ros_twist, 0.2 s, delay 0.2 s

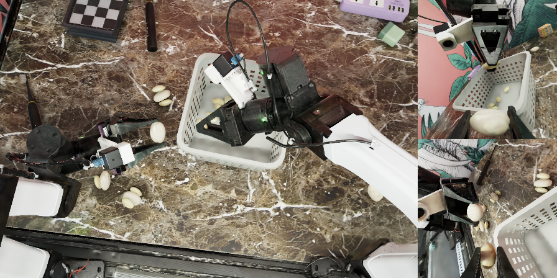R 259 1 183, 5 85 -53, 60 -45 -66, 17. L 253 97 157, 28 -96 1, -81 -24 -54, 41. Camera -10 -7 883, 33 0 -94, -1 -100 -1

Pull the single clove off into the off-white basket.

right_twist: {linear: {x: 0.062, y: -0.049, z: -0.089}, angular: {x: -0.48, y: -0.27, z: 0.13}}
right_gripper: {position: 0.000}
left_twist: {linear: {x: -0.002, y: 0.000, z: -0.002}, angular: {x: 0.01, y: 0.01, z: 0.00}}
left_gripper: {position: 0.000}
